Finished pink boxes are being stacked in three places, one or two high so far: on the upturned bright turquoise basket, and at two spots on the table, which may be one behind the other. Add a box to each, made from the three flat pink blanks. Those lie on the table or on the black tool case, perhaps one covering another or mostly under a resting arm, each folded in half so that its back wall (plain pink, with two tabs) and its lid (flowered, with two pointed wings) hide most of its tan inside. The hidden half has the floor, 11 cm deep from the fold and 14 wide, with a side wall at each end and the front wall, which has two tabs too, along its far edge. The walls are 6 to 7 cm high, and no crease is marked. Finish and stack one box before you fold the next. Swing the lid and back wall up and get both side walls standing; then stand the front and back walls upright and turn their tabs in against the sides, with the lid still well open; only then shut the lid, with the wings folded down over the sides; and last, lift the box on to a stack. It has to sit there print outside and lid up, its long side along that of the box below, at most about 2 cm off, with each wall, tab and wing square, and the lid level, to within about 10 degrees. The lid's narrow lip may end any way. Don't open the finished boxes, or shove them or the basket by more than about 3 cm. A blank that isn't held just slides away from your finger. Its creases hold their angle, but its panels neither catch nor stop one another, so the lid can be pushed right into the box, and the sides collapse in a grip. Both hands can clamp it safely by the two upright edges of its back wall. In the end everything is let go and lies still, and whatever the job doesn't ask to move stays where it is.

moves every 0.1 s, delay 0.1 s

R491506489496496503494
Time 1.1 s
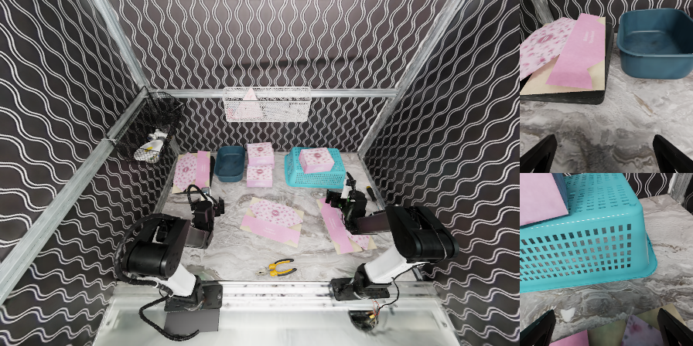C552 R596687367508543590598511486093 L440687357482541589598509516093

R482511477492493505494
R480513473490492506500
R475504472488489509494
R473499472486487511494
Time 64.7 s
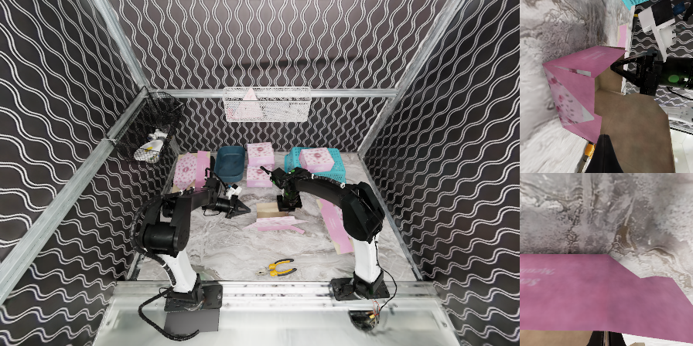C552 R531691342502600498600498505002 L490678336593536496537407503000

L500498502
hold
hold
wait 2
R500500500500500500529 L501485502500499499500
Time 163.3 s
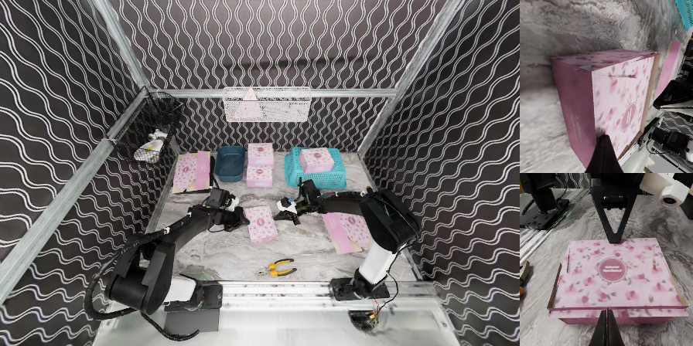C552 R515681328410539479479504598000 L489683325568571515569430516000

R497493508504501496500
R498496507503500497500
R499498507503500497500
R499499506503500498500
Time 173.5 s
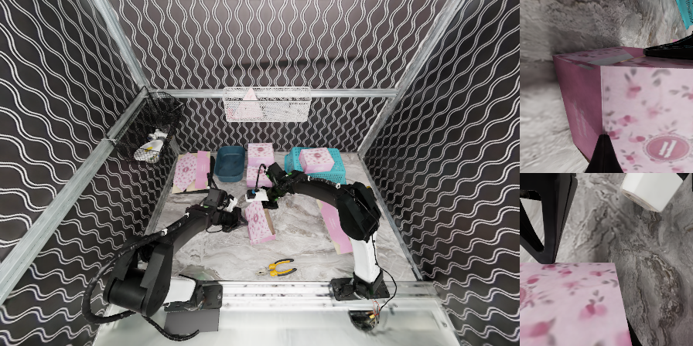C552 R495682342435575487477497597016 L488683324569571514569430516000

R503518507497501497487
R504517506497501497492
R504517503497500497500
R504518499497500496500
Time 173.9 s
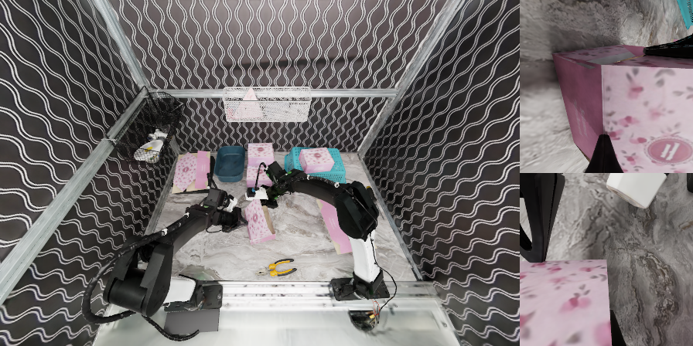C552 R495682344435575488479497598002 L487683324569571513570430517000

R504517499497500497521
R504517499497500497521
R504517499497500497515
R504515499497500497500
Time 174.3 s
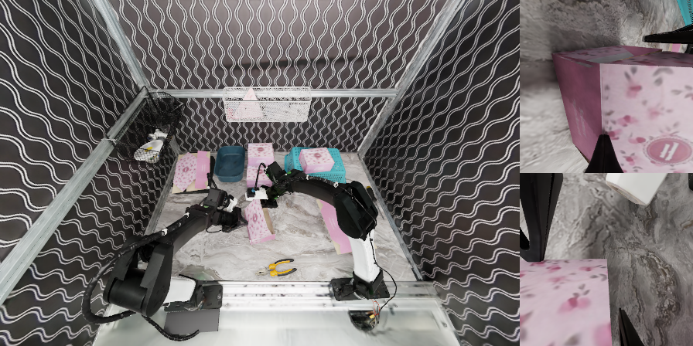C552 R495684344436575487479498598022 L487683324569571513570430517000

R504510500
R503504500
R513492499500500499508
R524481499500500499508
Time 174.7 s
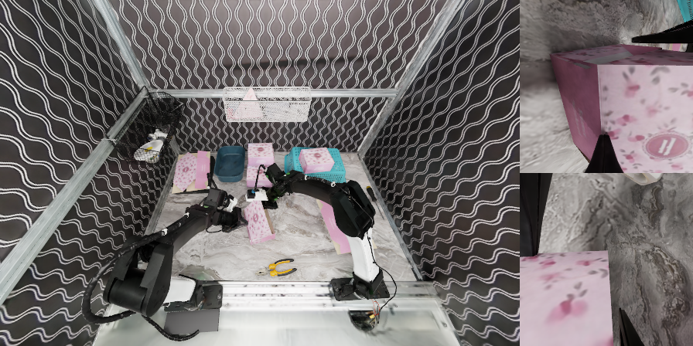C552 R495686344437576486479501598023 L487683324569571514570430517000

R537465500500499500511
R547448501501500501507
R538449484502499502507
R524459464501498503500
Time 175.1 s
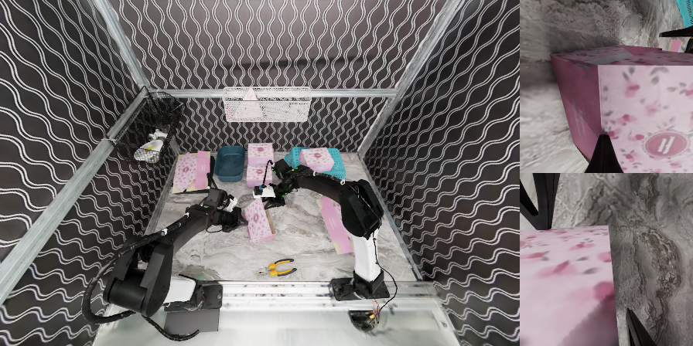C552 R506680346439578487481501598036 L487683324569571514569430516000

R510477460499497502500
R506489456498497501500
R507493458
R511492455
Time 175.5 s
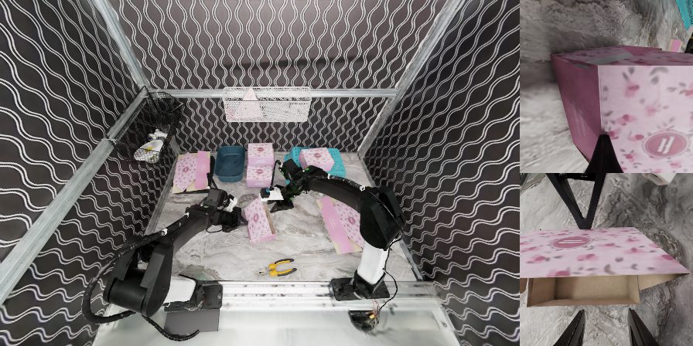C552 R511675336439578485478501598038 L487683324569571514569430516000

R506486467501501504500
R502485475503501504500
R502490479503502504500
R504494477502502503500
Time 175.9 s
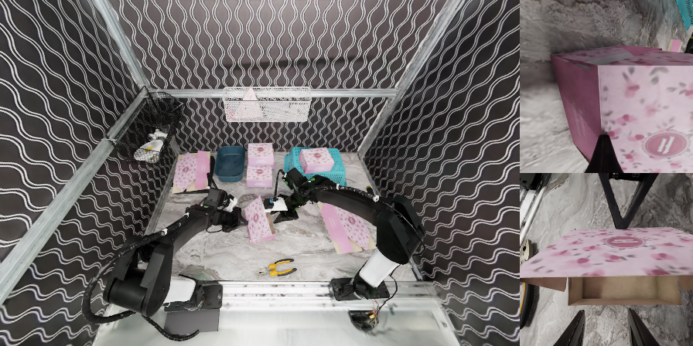C552 R513674325439578484477502597038 L487683324569571514569430516000

R504494479502502502500
R502492484502502502500
R501492488502502502500
R502493489502502502500
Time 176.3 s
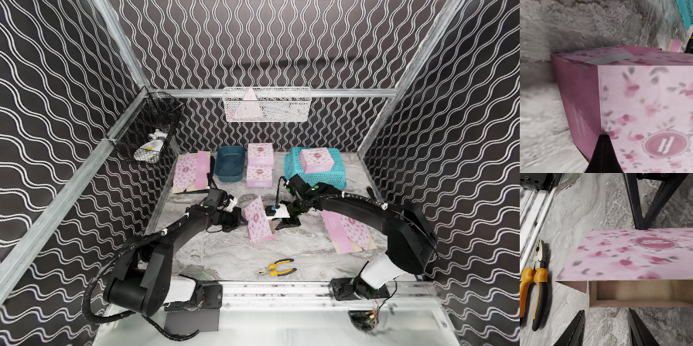C552 R514674318439577484477502597038 L487683324569571514569430516000

R502494489502502502500
R502494489502501502500
R502493489502501502500
R501493493502501502500
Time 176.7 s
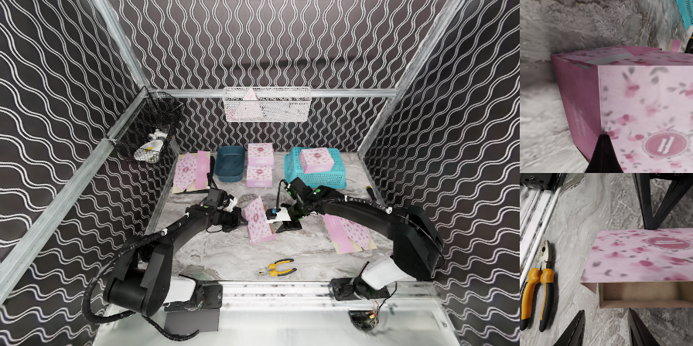C552 R515674315439577484477502597038 L487683324569571514569430516000

R501493495502502502500
R501494496502502502500
R501494496502502502500
R501494496
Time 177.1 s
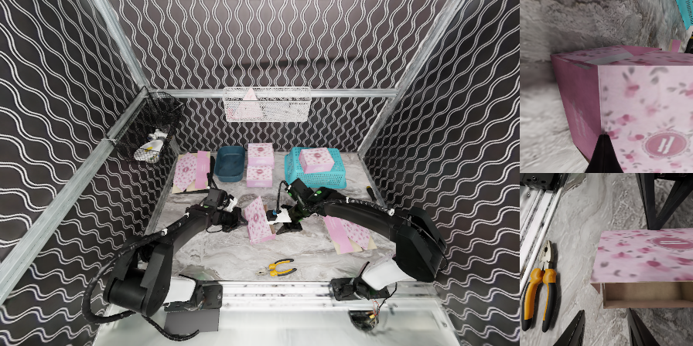C552 R515674314439577484477502597038 L487683324569571514569430516000

R500493497
R500494497
R500494497
R500494497
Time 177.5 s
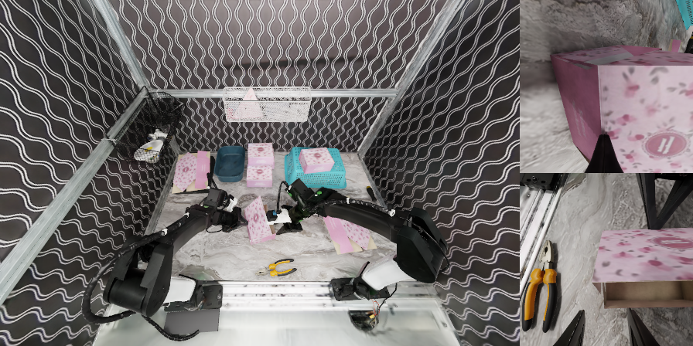C552 R515674314439577485478502597038 L487683324569571514569430516000

R500494498
R500496500
hold
hold
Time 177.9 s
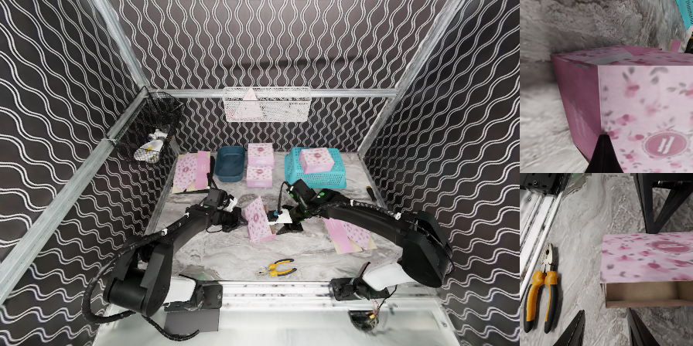C552 R515672313437577486478500598038 L487683324569571514569430516000

hold
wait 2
R488509501500499500500
R476518501500498500500
R472522502
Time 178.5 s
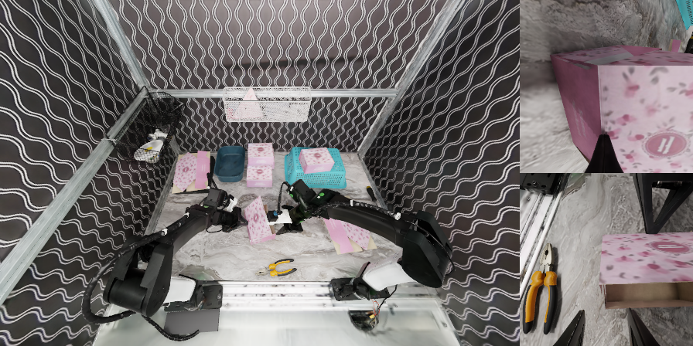C552 R514673313437576486478499598038 L487683324569571514569430516000

R471528501
R471527502
R474523500501501502496
R480523498
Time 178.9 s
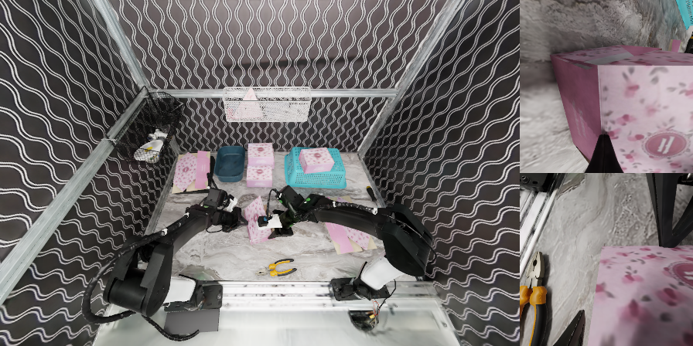C552 R506681312438577484476500597038 L488683324569571514569430516000

R490517499500501500483
R496512500500501500485
R498508499500501500481
R499507497500501500488
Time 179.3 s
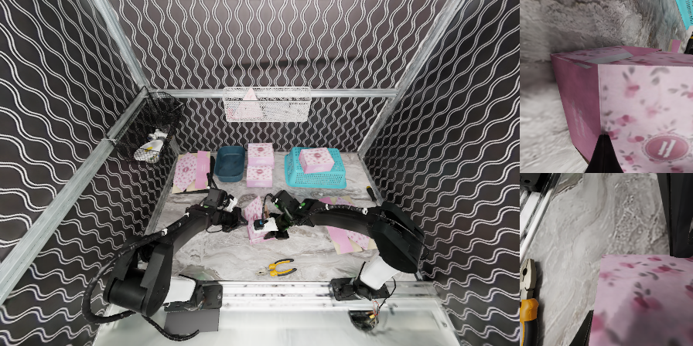C552 R504685311437576485476500597018 L488683324569571514569430516000

R500506496500500499485
R499503497500500500491
R498502499
R498502498
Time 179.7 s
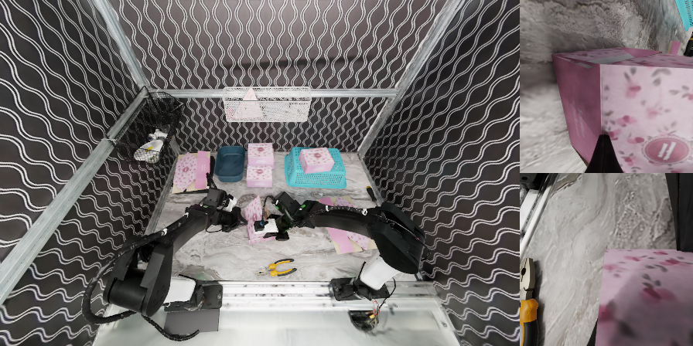C552 R504686310438577485477500597002 L487683324569571514569430517000

R498502498500499500521
R498502498500499500521
R499502498500499500515
R500502500
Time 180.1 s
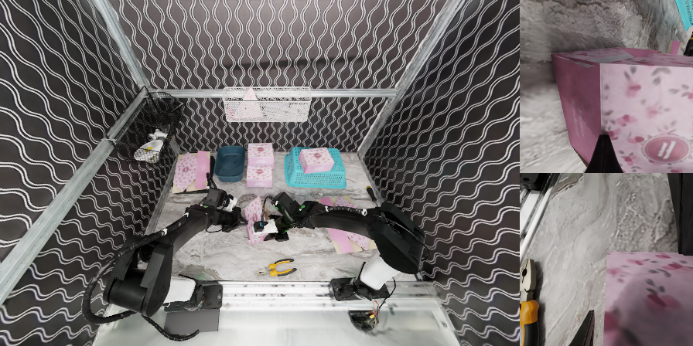C552 R503686310437577485477500597021 L487683324569571514569430517000

R501503501
R501502501
R513492501500500499509
R525483501500500499509
R539467502500500500505
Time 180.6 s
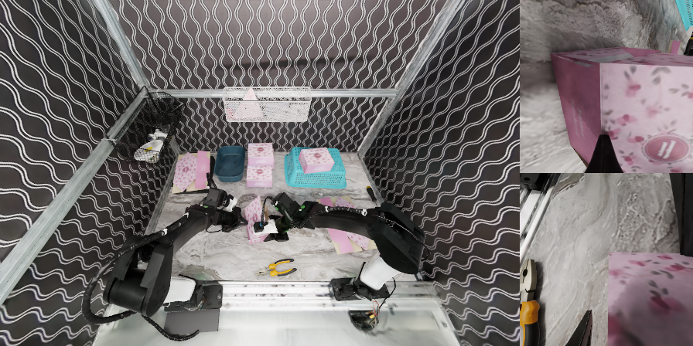C552 R504686309438577485477500597028 L487683324569571514569430517000

R547452505
R535454514498498505485
R522464521496496507485
R508472526495495509492
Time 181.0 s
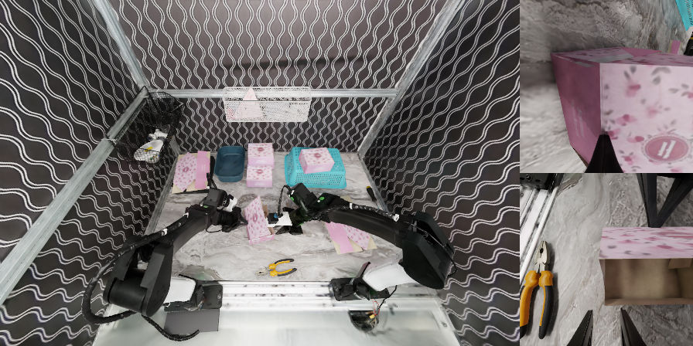C552 R516674315436576489481498598020 L487683324569571514569430517000

R503480518495495509500
R501486514495494509485
R500489513496495509485
R498490515497496509500
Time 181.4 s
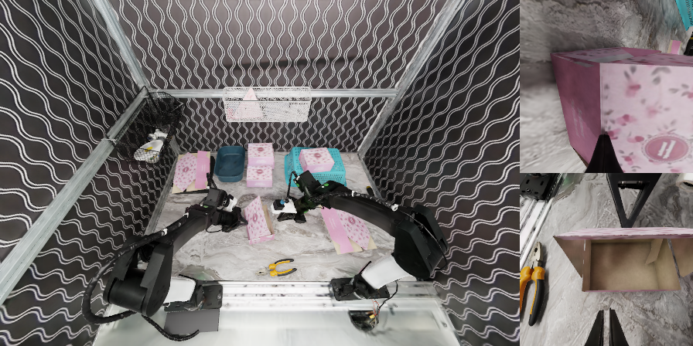C552 R519670323431571486480500598002 L487683324569571514569430517000

R498490515498497508500
R498490512498497507500
R497489510498497507500
R498490509498497506500
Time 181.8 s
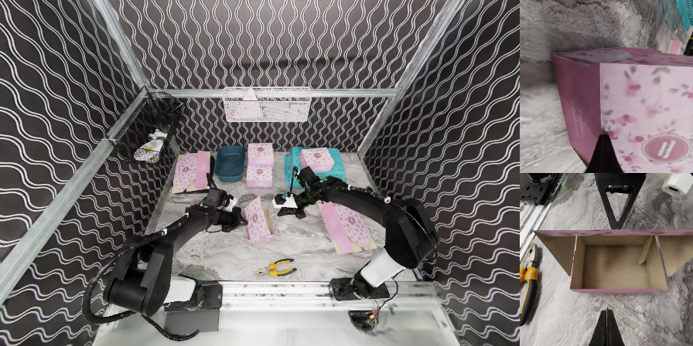C552 R519670328427567484479500598000 L487683324569571514569430517000

R498490508498497506500
R498491508498498506500
R499491508498498506500
R499491505499498505500
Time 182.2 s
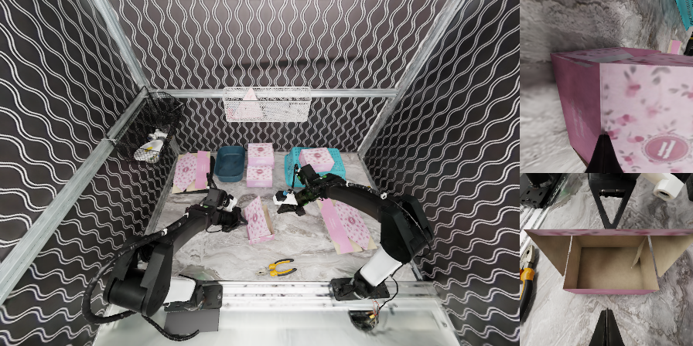C552 R519670331425564483478501598000 L487683324569571514569430517000

R498491504499498504500
R498491501499498503500
R498491501499498503500
R498492500499498503500
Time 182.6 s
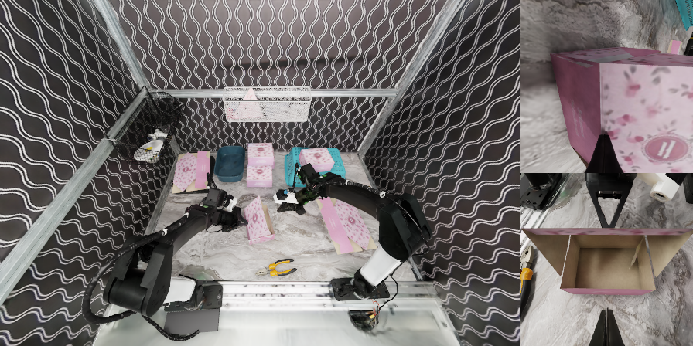C552 R519670332425563483478500597000 L487683324569571514569430517000

R498492500499499503500
R499493500
R500496500
R500497500
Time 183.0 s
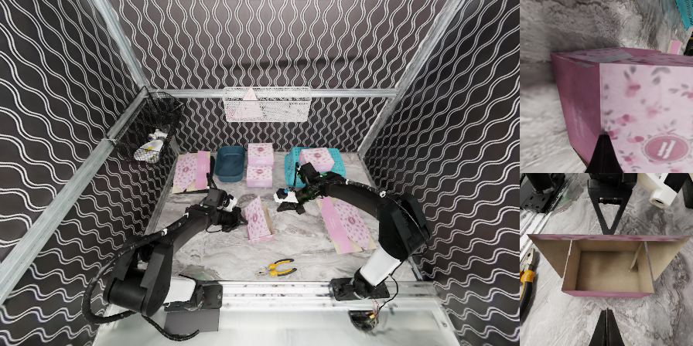C552 R518668332423562481477500597000 L487683324569571514569430517000

hold
hold
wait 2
R494504508502501494515 L497497498
R487509515503501489515 L495495496
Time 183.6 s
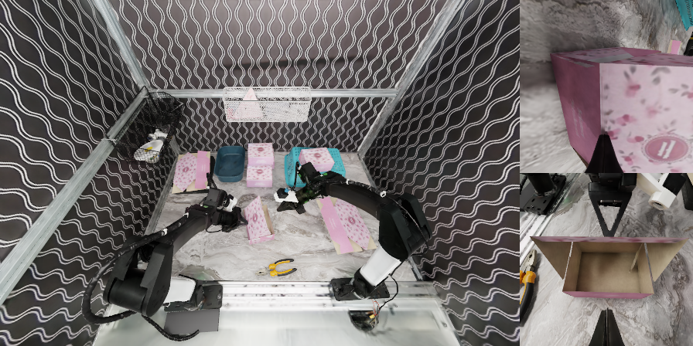C552 R518668332423561481477501597002 L487683324569571514569430517000

R481511521504503484527 L495495497
R479515519504503480516 L497494499
R477520518502504483533 L497493500
R475523521501504487526 L497493501
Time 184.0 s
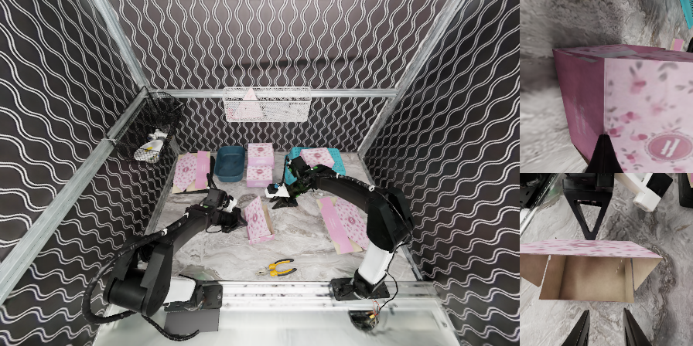C552 R511668339429569484476498597035 L487683323568572513570431518000

R481524517499505491514 L497492502
R480529509499504493506 L498492502
R480528502500503495505 L498492502
R481522502501503497500 L499492502
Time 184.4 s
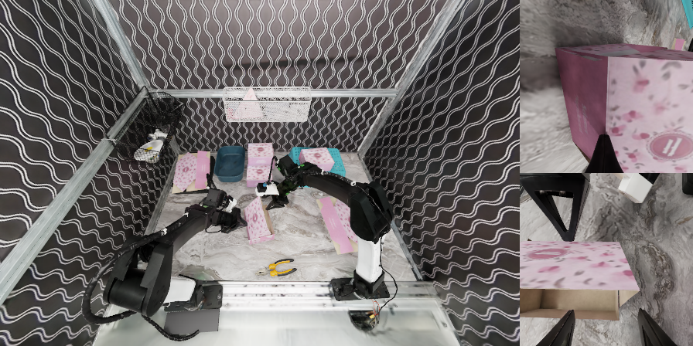C552 R504675343434574484477501597058 L487683323568572512570431518000

R481521502502503498500 L500493502
R484519503502503498500 L500496501
R485519502502503498500
R487520500502503497500
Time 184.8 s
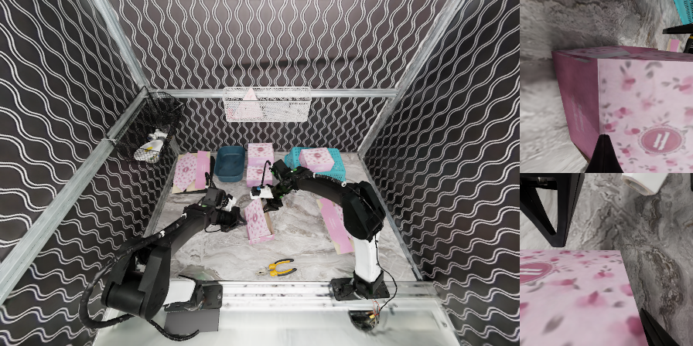C552 R499679342435574483477501597059 L486681323569571514569430516000

R490517501502503497500
R493516500502503498500
R496517499501503497500
R497519497501502497500
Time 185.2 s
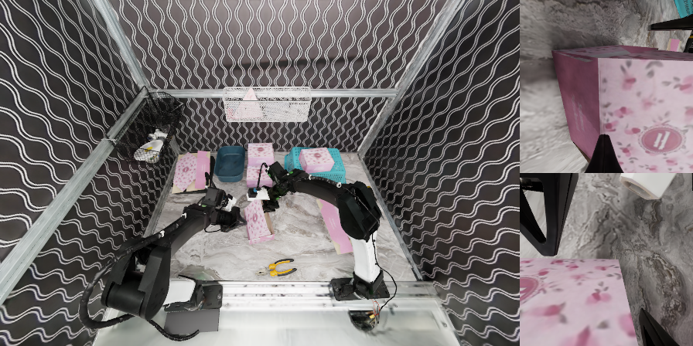C552 R496681342434574485477500597059 L486681323569571514569430516000

R497521495500502496500
R497523494500502496500
R499521496500502496500
R500518497500502496500
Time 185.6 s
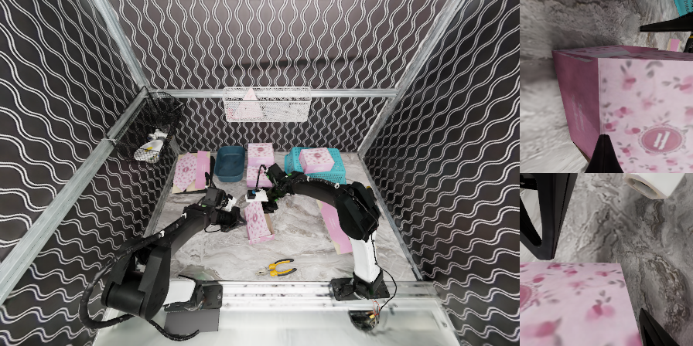C552 R494683341434574485477500597059 L486681323569571514569430516000

R501515499500502497500
R501514498500502497500
R501514498500502497500
R502514498500502496500
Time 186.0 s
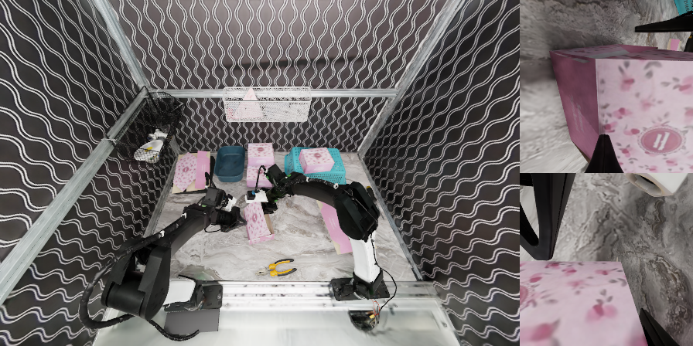C552 R494684341434574485477499597059 L486681323569571514569430516000

R501512498500502497500
R501507499
R500504500
hold
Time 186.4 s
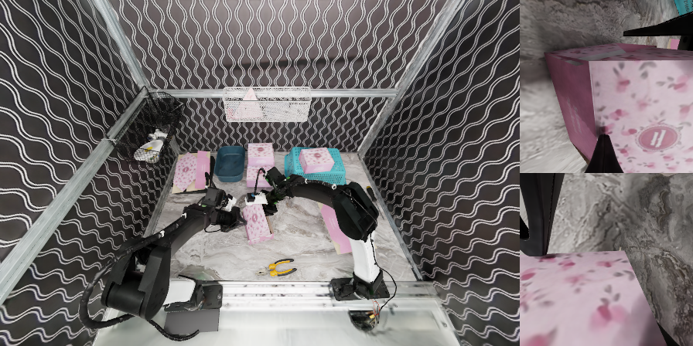C552 R495687340436575486479500598059 L486681323569571514569430516000

hold
hold
hold
R500500498499498501491
R499502496499496503491
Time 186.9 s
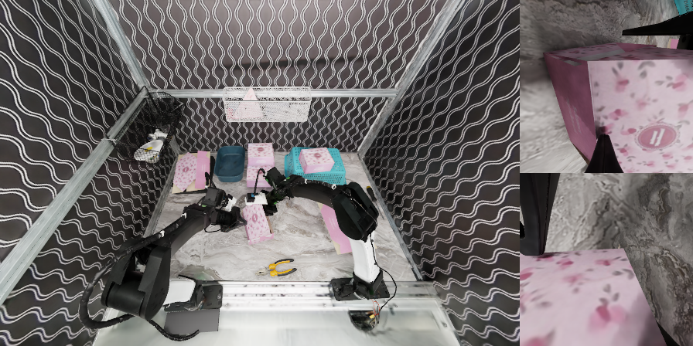C552 R495687341436575487479500598058 L486681323569571514569430516000

R500502498499496503484
R500501500499497503489
R501501502499497502481
R501501504499498501486
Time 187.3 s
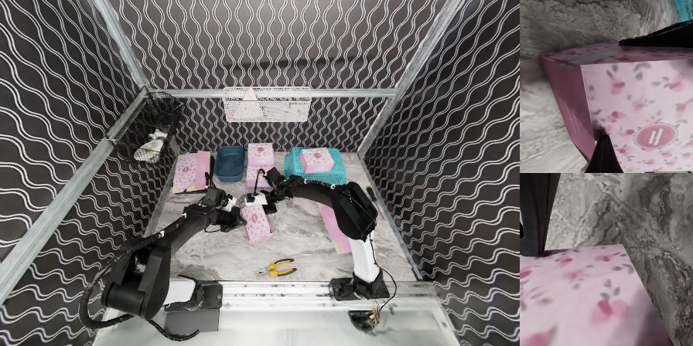C552 R494688341435575486478500598038 L486681323569571514569430516000

R500501506499498501481
R500501507499498501488
R500500507498498501486
R501499507498498500492
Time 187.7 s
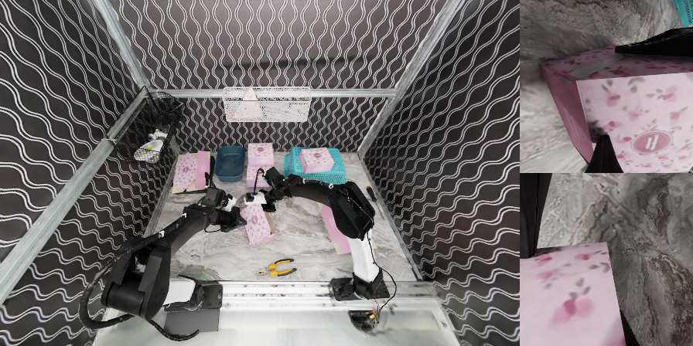C552 R493689342435574486478499597015 L486681323569571514569430516000

R500498505498498501488
R501497503498498501492
R500495503 L502501499
R499495503 L503502498
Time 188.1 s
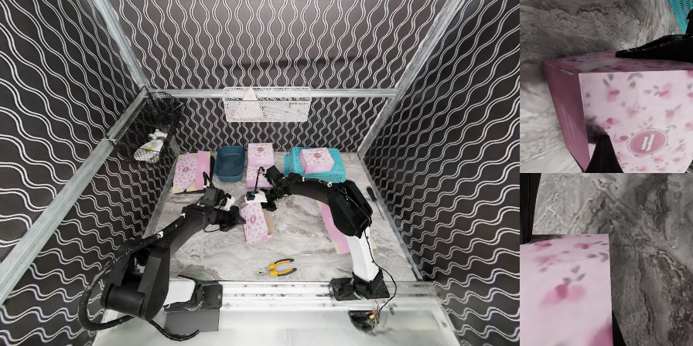C552 R494689344435574484477500597002 L485681324569571515569430517000

R499495503500500501519 L502502498
R499495503500500501519 L502502498
R499495503500500501514 L502502498
R499495502 L500502500
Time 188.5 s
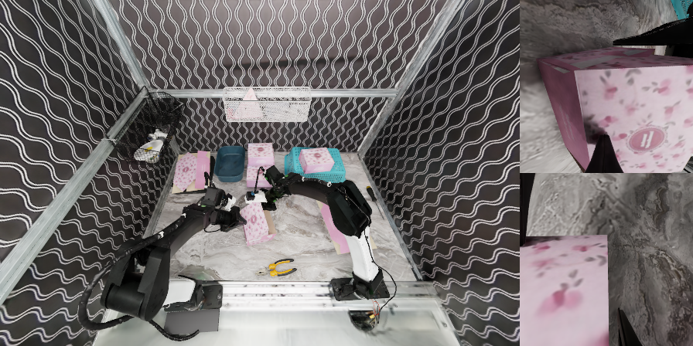C552 R494689344435574484477500597019 L486681324569571514569430516000

R500495502 L499502500
R500496501 L499502500
R511488501500500501507
R522479501500499501507 L499502500
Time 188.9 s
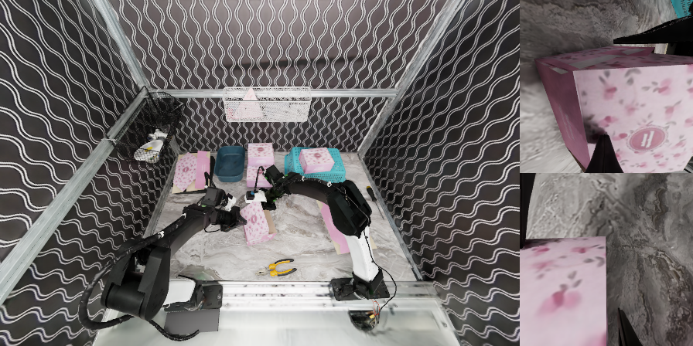C552 R494689344435575484477501597021 L486681324569571514569429516000

R536466503
R547452503
R547444491501498507486
R543444476499497511486
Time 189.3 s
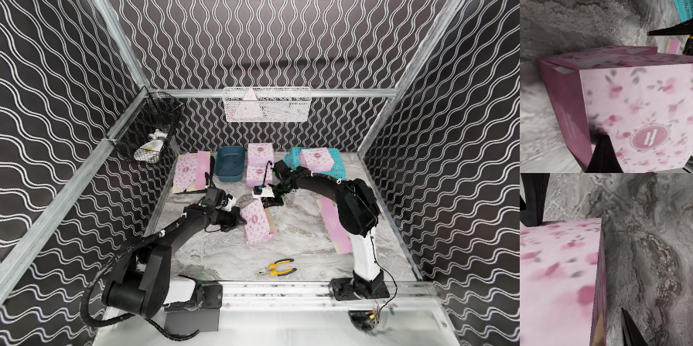C552 R504682347435574485479501598023 L486682324569571514569430517000

R532461466497496511480
R520477467497496509488
R511488472497496508500
R509493478498497506500
